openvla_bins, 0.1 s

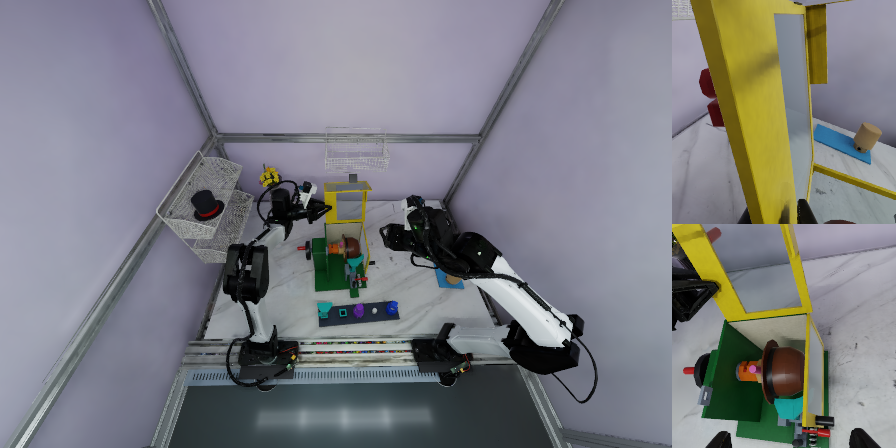R 166 24 656, -35 -20 92, 92 8 37, 55. L -32 -68 849, 95 -19 24, 30 56 -77, 17. Camera 892, 1 -62 -78

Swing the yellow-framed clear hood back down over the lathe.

127 126 129 129 129 128 150 128 130 126 136 127 128 44
